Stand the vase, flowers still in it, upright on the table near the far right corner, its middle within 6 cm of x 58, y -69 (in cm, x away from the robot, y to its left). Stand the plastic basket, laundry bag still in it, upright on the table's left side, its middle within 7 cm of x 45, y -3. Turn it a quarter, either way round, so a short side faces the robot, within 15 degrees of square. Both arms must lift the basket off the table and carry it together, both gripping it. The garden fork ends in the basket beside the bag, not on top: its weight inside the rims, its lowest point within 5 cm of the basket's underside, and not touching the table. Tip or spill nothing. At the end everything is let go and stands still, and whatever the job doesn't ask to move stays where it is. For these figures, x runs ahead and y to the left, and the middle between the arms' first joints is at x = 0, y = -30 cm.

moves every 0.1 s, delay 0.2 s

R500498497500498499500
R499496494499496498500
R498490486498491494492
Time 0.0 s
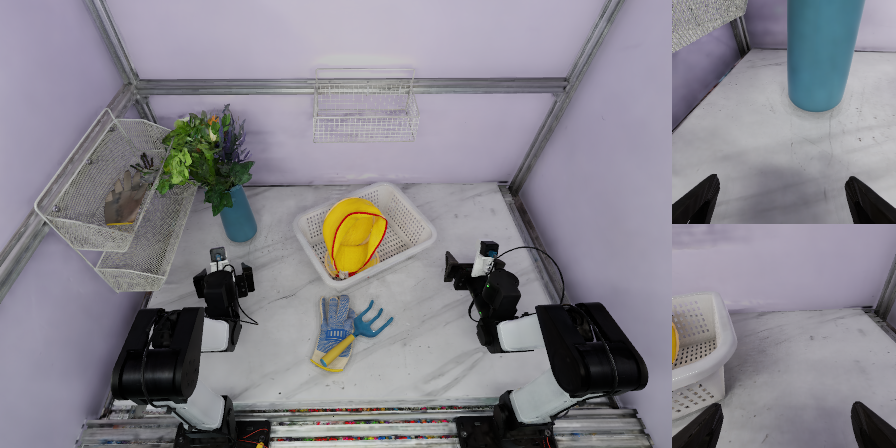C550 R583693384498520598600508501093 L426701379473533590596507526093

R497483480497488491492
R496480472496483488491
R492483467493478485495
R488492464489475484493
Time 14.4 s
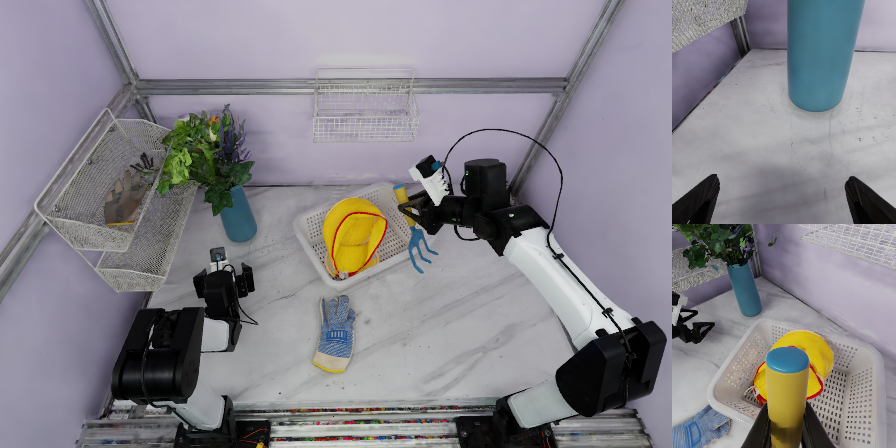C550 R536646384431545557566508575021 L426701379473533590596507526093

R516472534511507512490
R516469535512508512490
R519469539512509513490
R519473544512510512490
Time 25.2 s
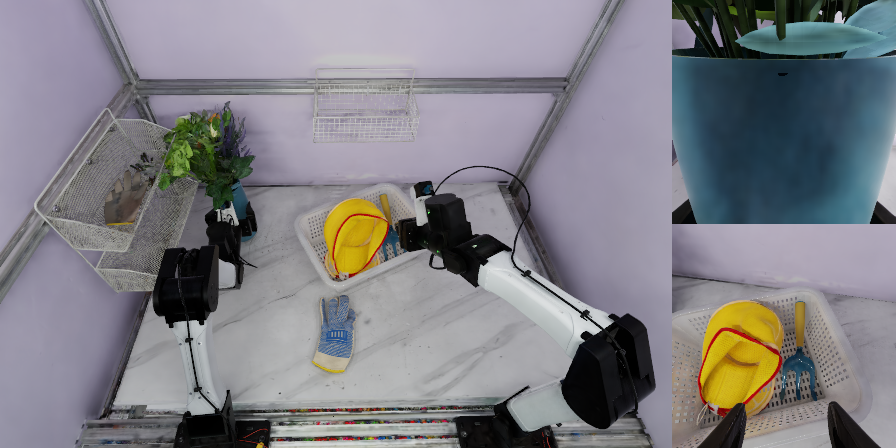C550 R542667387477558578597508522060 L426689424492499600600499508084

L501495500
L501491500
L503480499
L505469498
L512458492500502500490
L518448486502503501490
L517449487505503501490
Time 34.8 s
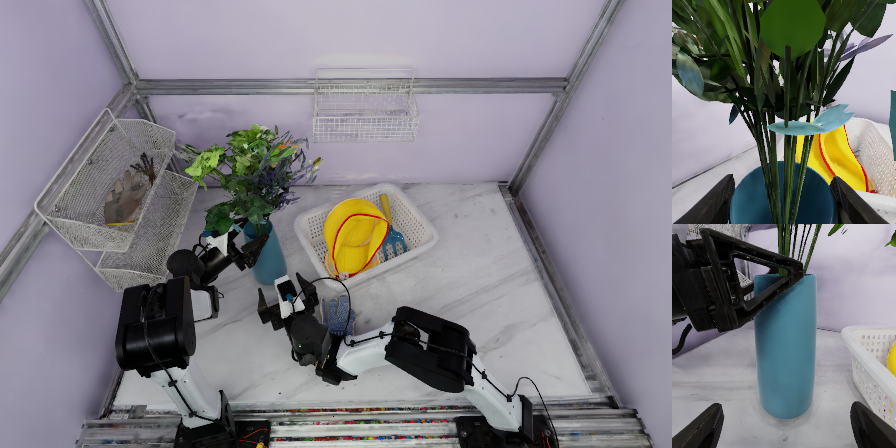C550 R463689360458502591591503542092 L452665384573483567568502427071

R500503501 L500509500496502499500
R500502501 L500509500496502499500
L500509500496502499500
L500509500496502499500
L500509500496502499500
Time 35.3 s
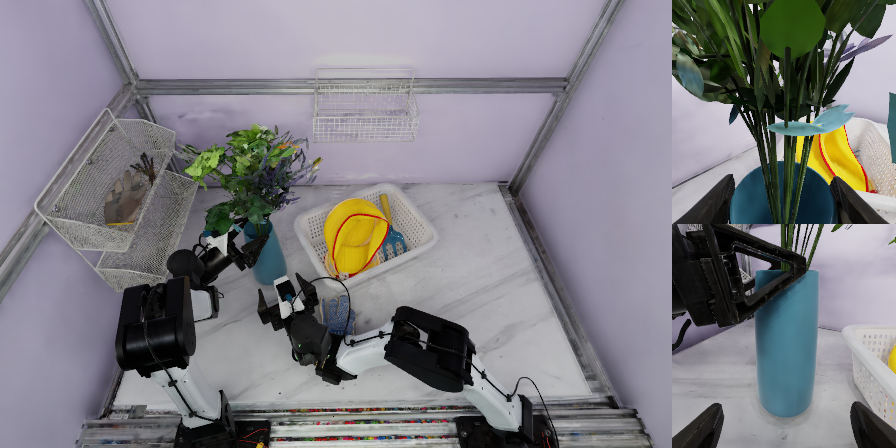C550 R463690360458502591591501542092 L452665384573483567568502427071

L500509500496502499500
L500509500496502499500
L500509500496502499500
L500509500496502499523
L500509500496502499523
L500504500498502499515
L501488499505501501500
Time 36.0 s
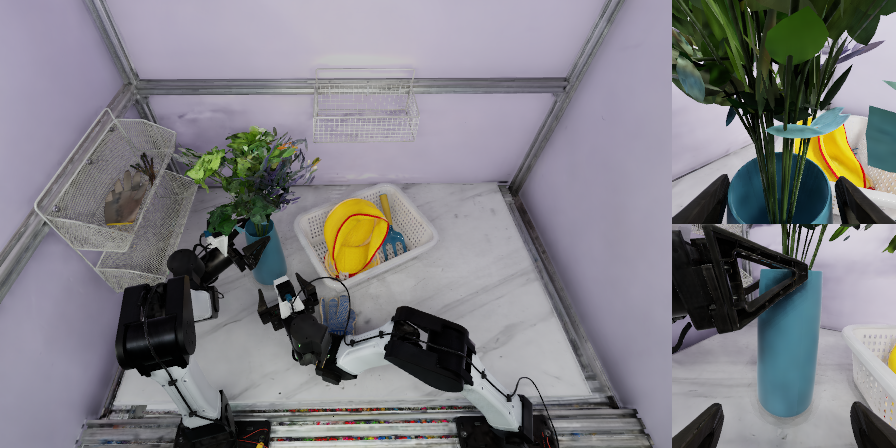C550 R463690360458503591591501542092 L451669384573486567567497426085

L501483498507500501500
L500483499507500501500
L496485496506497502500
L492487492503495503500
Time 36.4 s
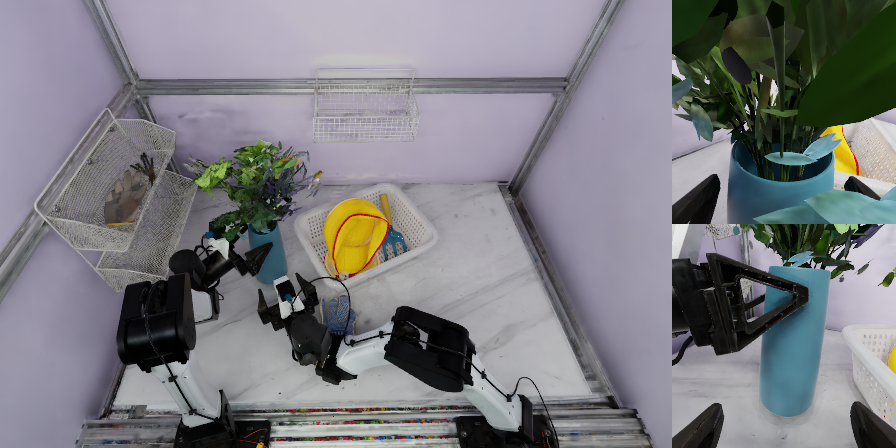C550 R463690360458503591591501542092 L451672384574489567566493425092

L482494484498489505500
L474504476493485506500
L470516472489483507500
L469525472486483507500
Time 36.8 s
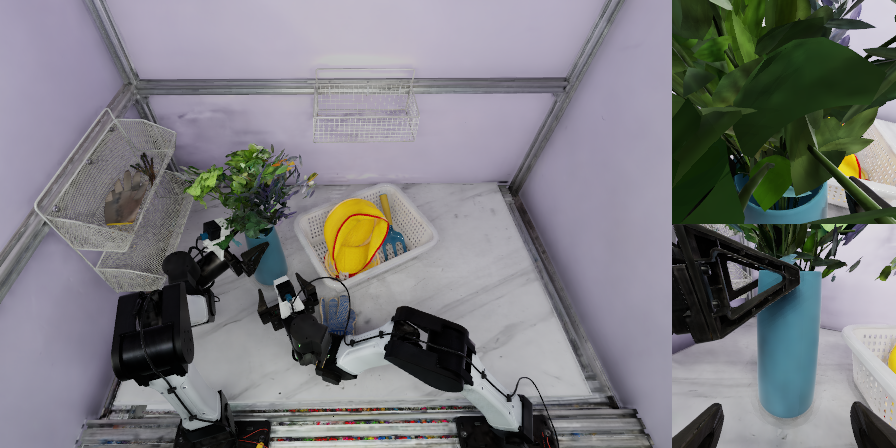C550 R463690360458503591591501542092 L449668380571488570570498428092

L474530476486486506500
R499500503 L478535474485488505500
R497500507 L480539472485489505500
R496499510 L480540467485490505500
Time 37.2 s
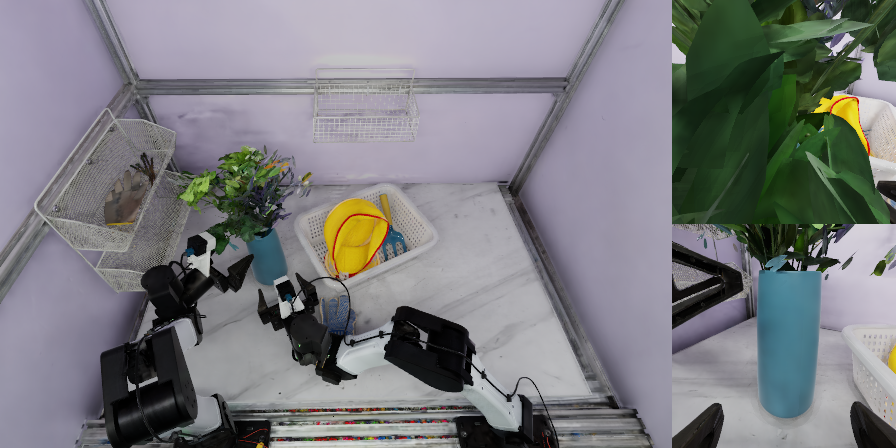C550 R462690360458503591591501542092 L440669371560499580580499440092

R497500508 L486531476489493504500
R494501513 L488531474489495503500
R490501519 L489533471488495503500
R487501523 L487533466488495504500
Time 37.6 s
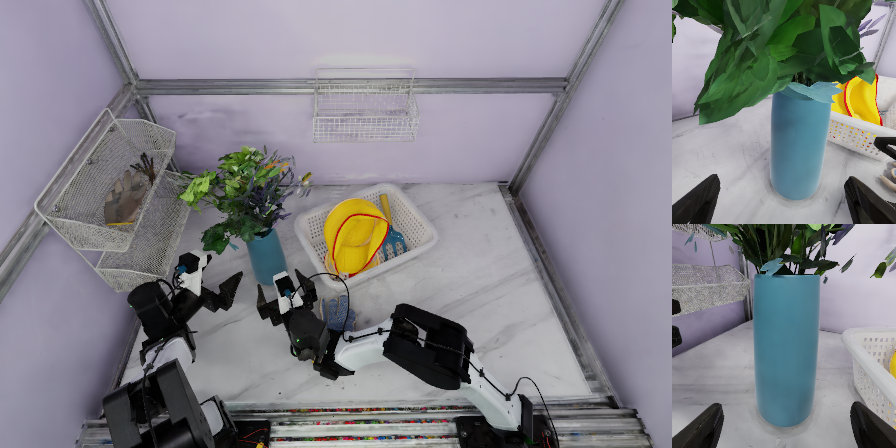C550 R462689363458502591591502542092 L433676363550510586587498450092

R486502530 L491529469490497503500
R484503533 L496528473490499502500
R482504533 L502524480492501500500
R483506529 L506517487494502499500
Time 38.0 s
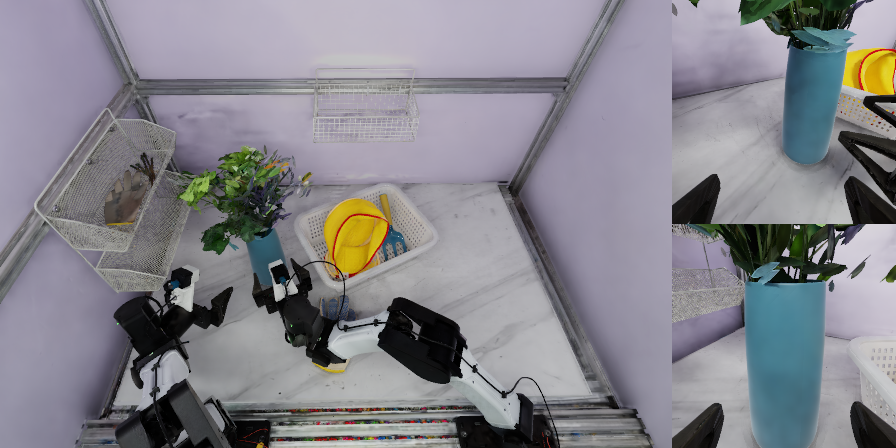C550 R458688372459501591591503541092 L427682355541519589591499459092

R486507521499499498500 L508511492497503498500
R488508516499498498500 L508508494498503498500
R489507513498498498500 L507506495498502498500
R491505512 L506505495
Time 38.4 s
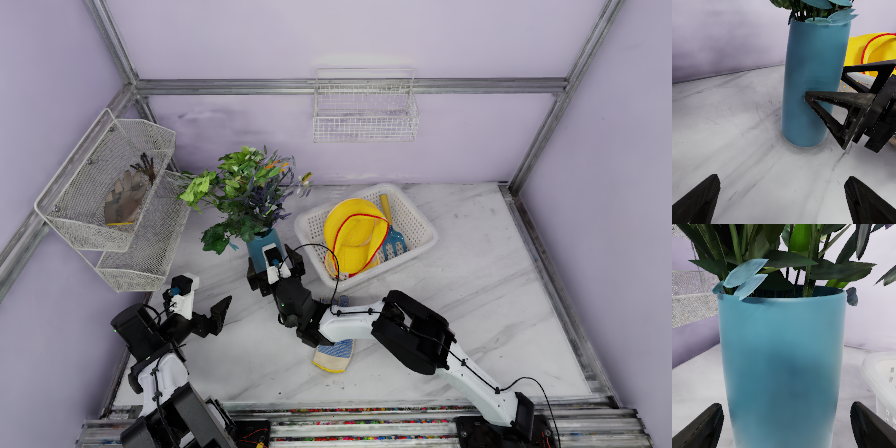C550 R453688382460500591591503540092 L427686352540523589591498459092

R493503512 L505504496
R494503510 L504502498
R495505507 L502501499
R495505506
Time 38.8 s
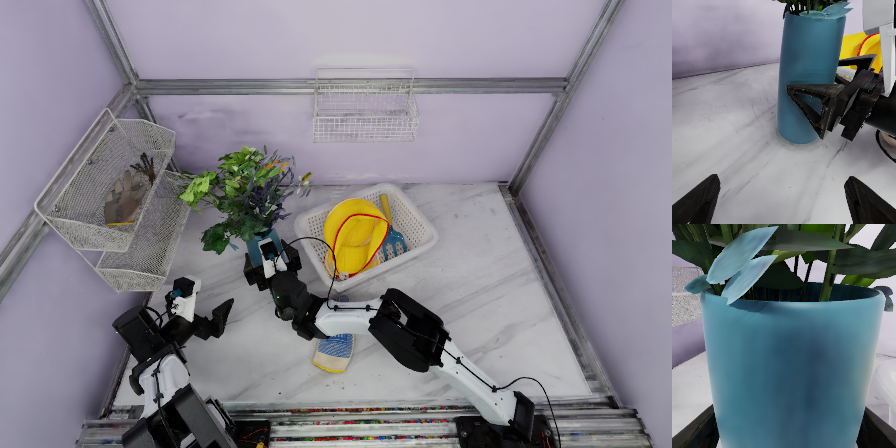C550 R451689386459501591591502541092 L428687351542524588591496458092

R495505506
R495503508
R497503506
R498503504
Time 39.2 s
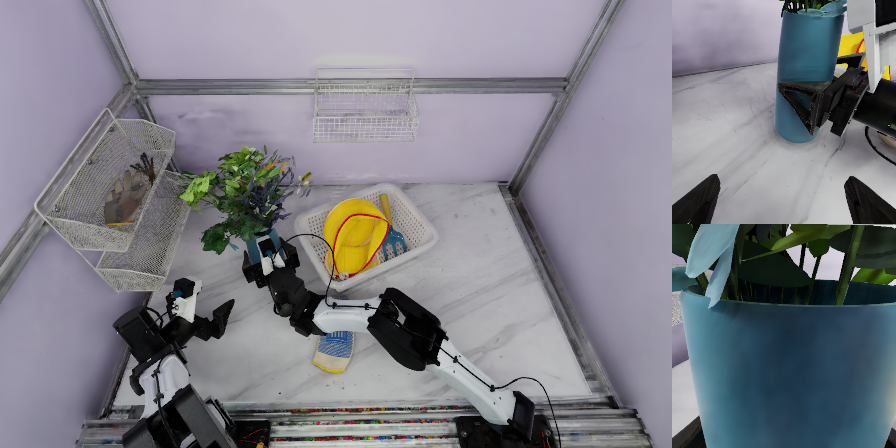C550 R450689388458502591591501542092 L428687351542524587591495458092

R499503501
R498502500
R498502500
hold
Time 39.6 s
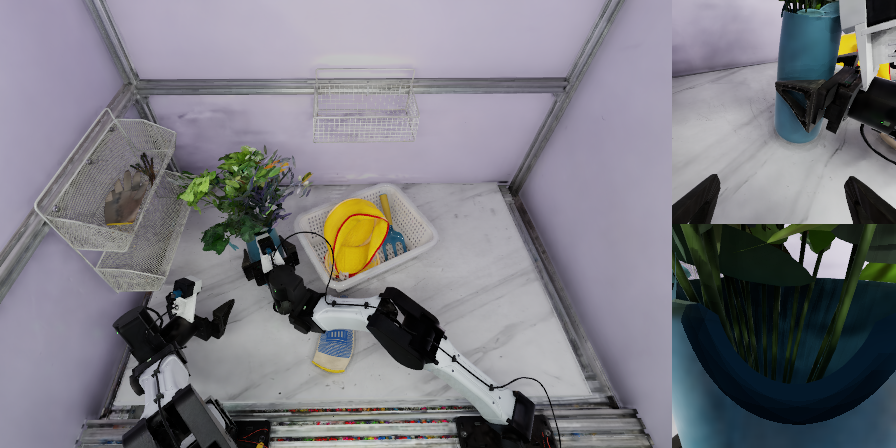C550 R449690389458502591591501542092 L428687351542524587591496458092

hold
hold
hold
hold
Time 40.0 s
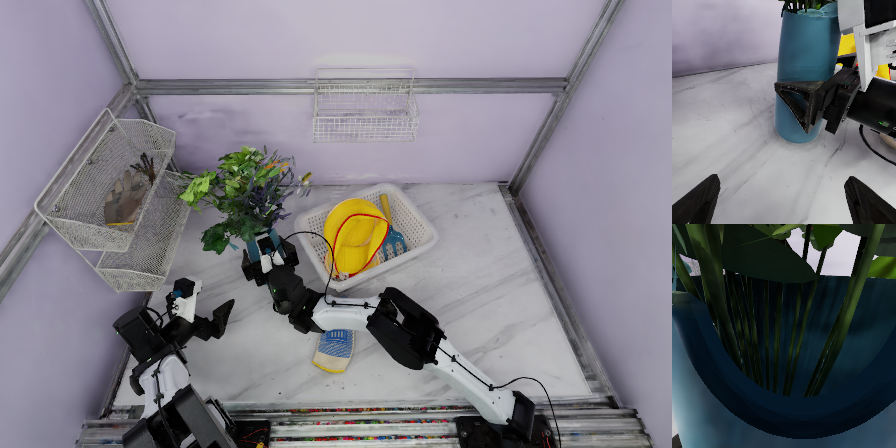C550 R449690389458503591591501542092 L428687351542524587591496458092

hold
hold
hold
hold
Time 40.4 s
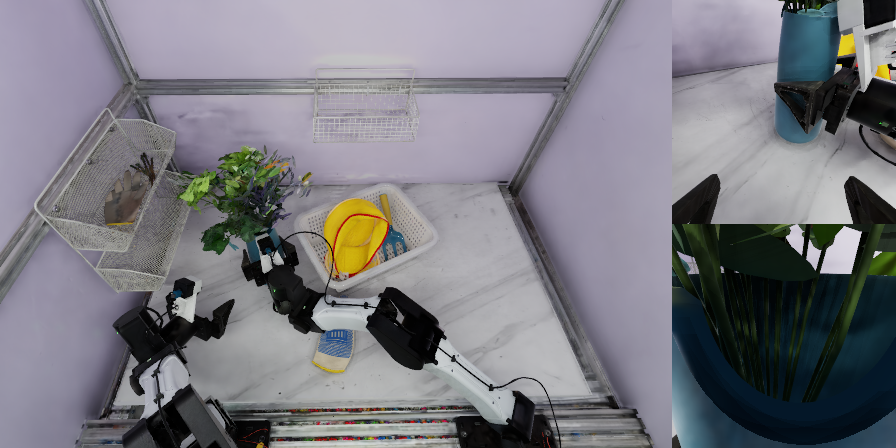C550 R449690389458503591591502542092 L428687351542524587591496458092

R502500498
R504500496
R504500496501500500473
R504500496501500500473
R503496497501500500482
R503496497501500500482
R503496497501500500482
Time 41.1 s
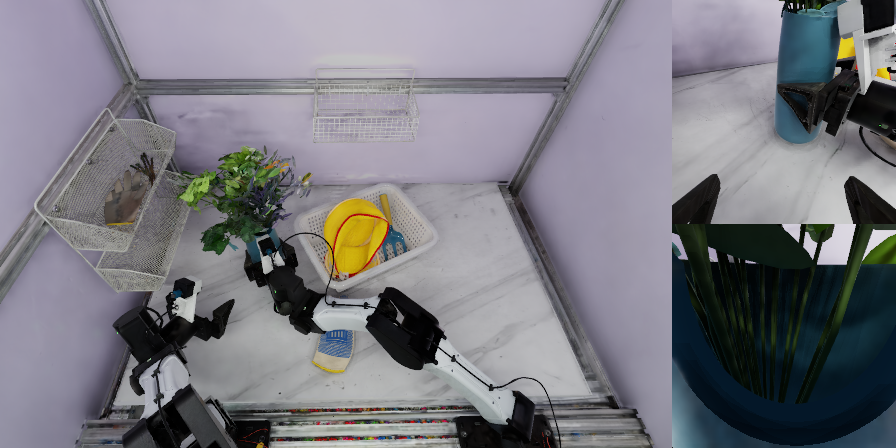C550 R449691389458503591591502542084 L428687351542524587591496458092

R503488497
R503479498
R502463499
R502445499
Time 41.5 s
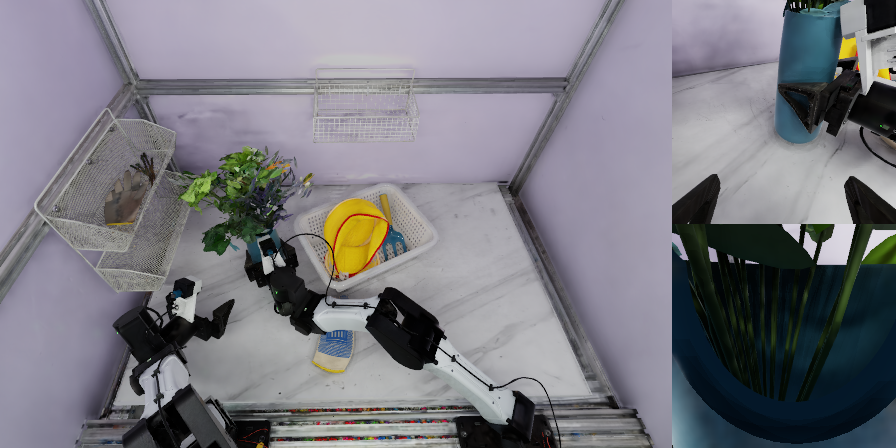C550 R450691389458502591591502542084 L428687351542524587591496458092

R502437499
R502430499502501503490
R501431500504501507490
R501432500506501509490
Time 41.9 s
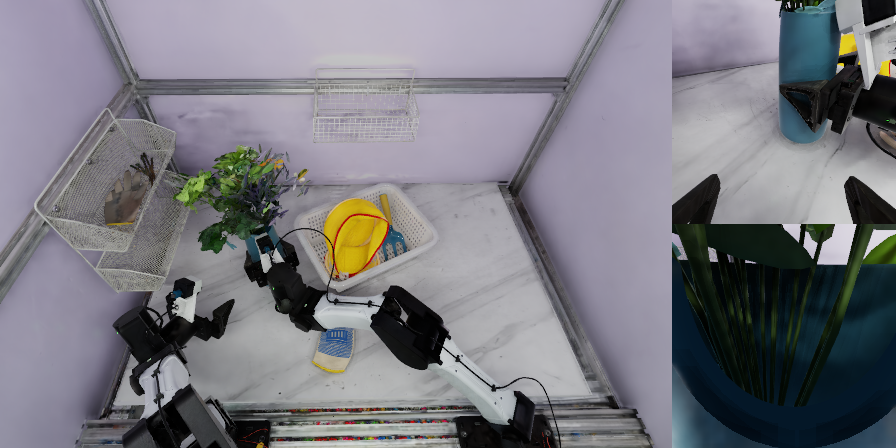C550 R450690389458510590590497542084 L428687351542524587591496458092

R501433501507501512490
R501433501507501512490
R501433501508501512490
R501433501508501513490
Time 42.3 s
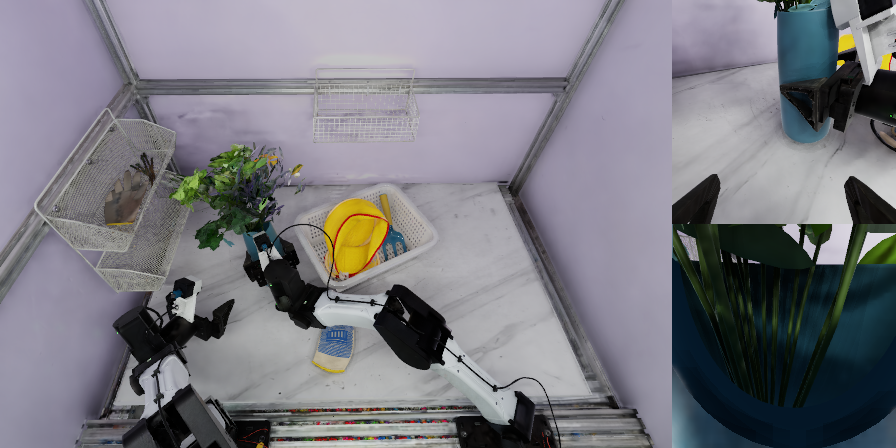C550 R450690389458514590590494543084 L428687351542524587591496458092

R501434501508501513490
R502439501507501513490
R502453500506501510490
R502474500504501507490
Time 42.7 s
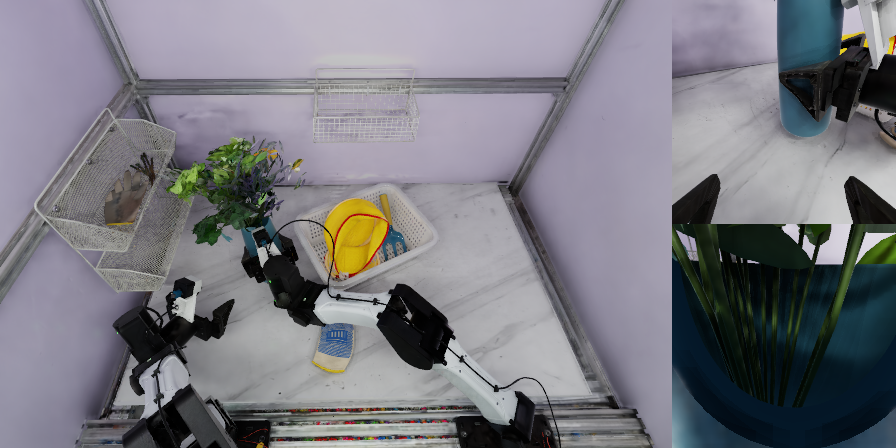C550 R450683389458510590590496543084 L428687351542524587591496458092

R501497501
R500515501
R499521501498500495490
R498521500498500495490
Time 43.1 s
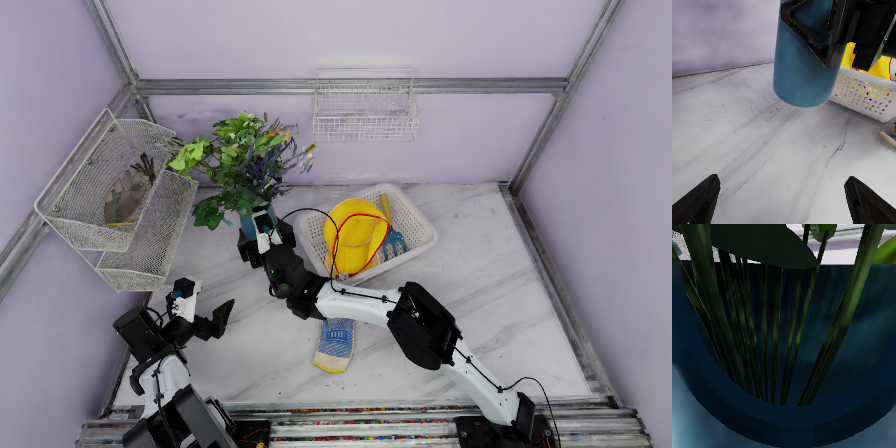C550 R450668389458500591591504542084 L428687351542524587591496458092

R498520500498499496490
R498520500498499496490
R498520500498499496490
R498519500498499496490
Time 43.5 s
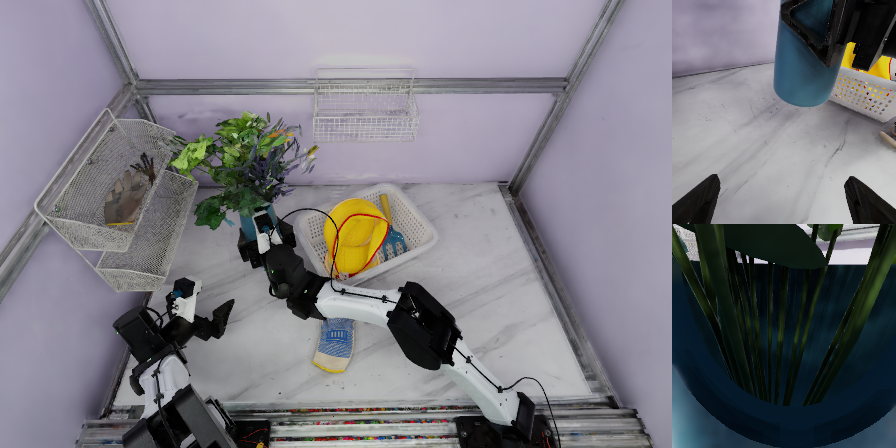C550 R450668389459500591591504541084 L428687351542524587591496458092

R498517500498499497490
R498513500498500497490
R499508500
hold
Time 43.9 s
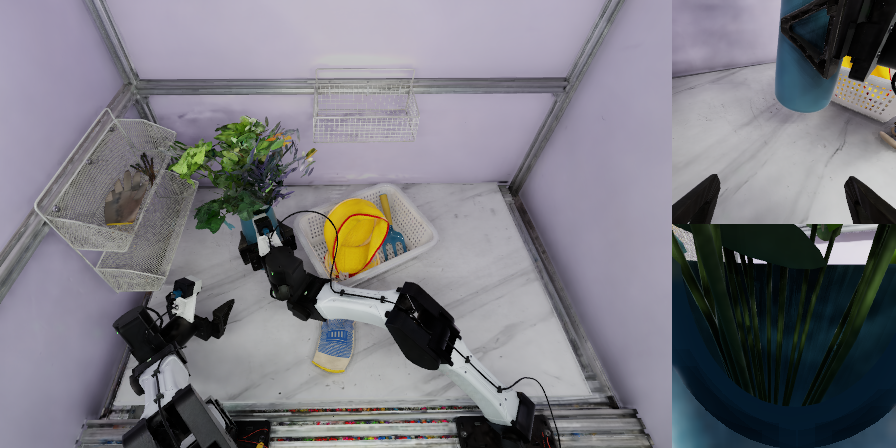C550 R450672389459502591591502541084 L428687351542524587591496458092

R500497500
R500495500
R500495500
R500495500
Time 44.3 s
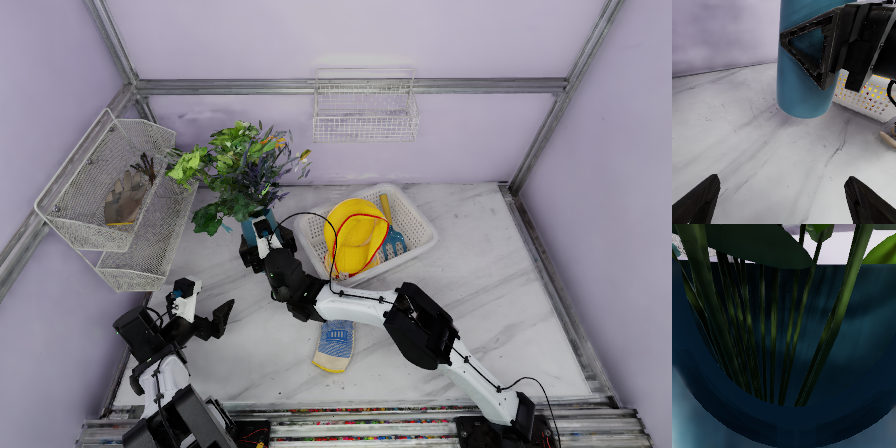C550 R450674389459504591591501541084 L428687351542524587591496458092

R500495500
R500495500
R500495500
R500495500
R500495500
R500489500
R501483499
R503466497501502501490
R505449495501503502490
R512430492502505503490
R520414488503506504490
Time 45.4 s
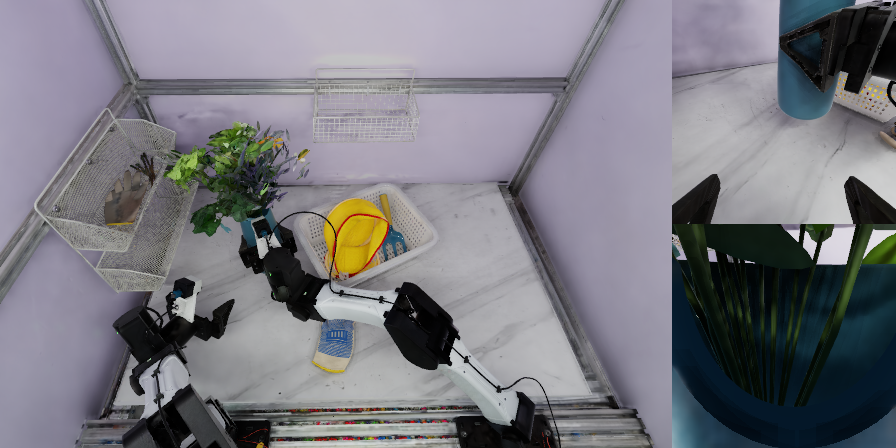C550 R450675389459506591591499541084 L428687351542524587591496458092

R519421488503506505490
R531426486504506506490
R542438484503507505490
R551459483501507502490
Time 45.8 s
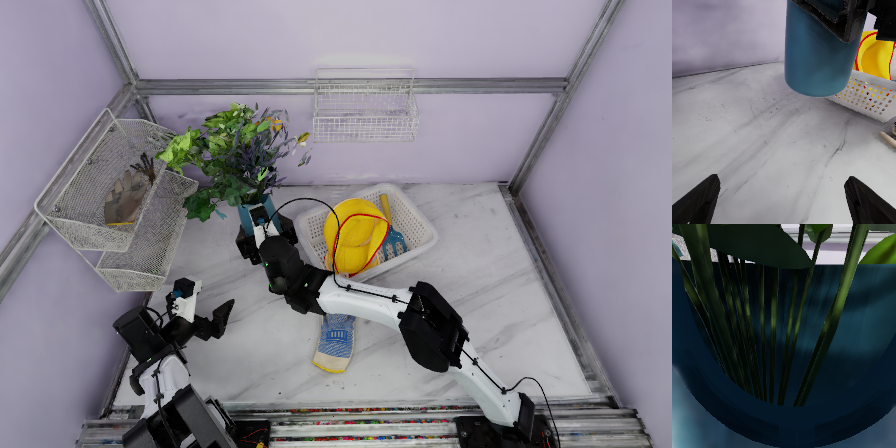C550 R452660387462506592592499538084 L428687351542524587591496458092

R553470484501507501490
R552478486502507502490
R539482490502505503490
R539481490503505504490
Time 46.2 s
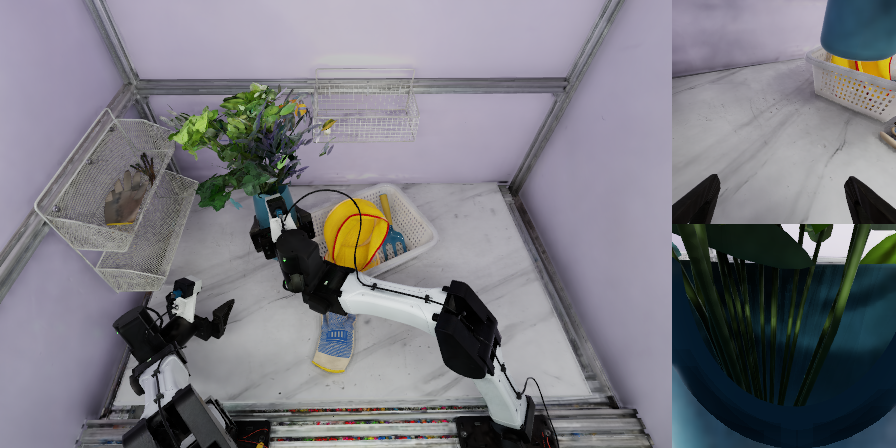C550 R465650382466505594594499534084 L428687351542524587591496458092

R543479490503505504490
R552478488503506504490
R543475492503506505490
R544473493504506506490
